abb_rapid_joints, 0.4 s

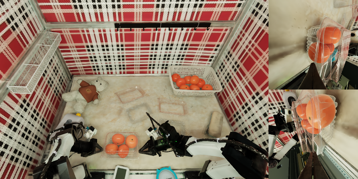R joints 50 82 24 23 -43 79, 117 17 95, -15 89 -44, -19 -46 -87, 3. L joints 21 66 27 -63 41 19, 134 236 66, 8 -67 -73, 7 -73 68, 0. Camera -120 55 890, 64 0 -77, -1 -100 0
T_ROB_R: MoveAbsJ [50.3,82.0,23.7,22.5,-43.1,79.4], vmax, fine, tool0;
T_ROB_R: g_MoveTo 2.6;
T_ROB_L: MoveAbsJ [20.7,65.5,27.3,-63.0,41.3,18.6], vmax, fine, tool0;
T_ROB_L: g_MoveTo 0.0;

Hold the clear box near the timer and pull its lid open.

T_ROB_R: MoveAbsJ [48.1,80.1,21.8,34.2,-47.0,87.4], vmax, fine, tool0;
T_ROB_R: g_MoveTo 29.9;
T_ROB_L: MoveAbsJ [20.4,65.4,27.2,-64.3,41.8,18.9], vmax, fine, tool0;
